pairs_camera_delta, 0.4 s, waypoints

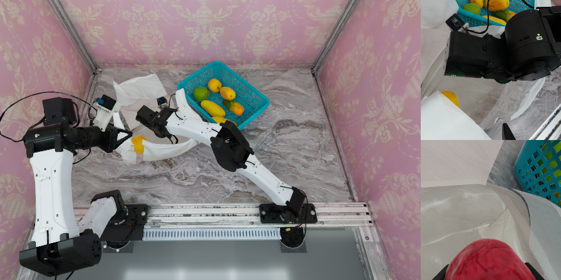R -140 -73 973, 15 -20 97, 92 -34 -21, 62. L -260 -22 705, 55 -13 82, 79 38 -48, 20. Camera 872, 1 -48 -88

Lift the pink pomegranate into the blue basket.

R: position x=-47 y=+29 z=-71 rotation rx=-4.0 ry=-22.6 rz=+2.7 grip=-5 | L: position x=+0 y=+0 z=+0 rotation rx=+0.0 ry=+0.1 rz=+0.0 grip=-10
